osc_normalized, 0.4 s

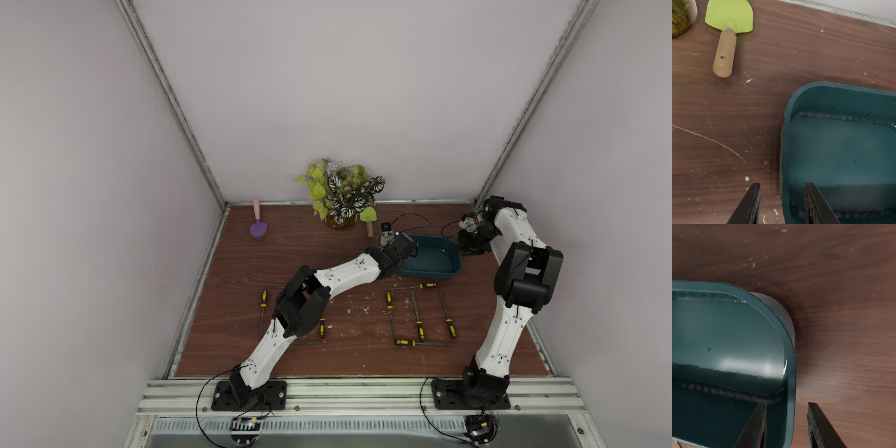R 423 -384 84, 10 23 -97, -8 -97 -24, 29. L 412 -131 98, 68 -22 -70, -7 -97 23, 30. Camera -126 50 897, 65 1 -76, 0 -100 -2

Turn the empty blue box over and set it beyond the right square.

[0.008, 0.011, -0.084, -0.001, -0.004, 0.000, 0.35, 0.076, -0.041, -0.109, 0.002, -0.005, -0.005, 0.34]
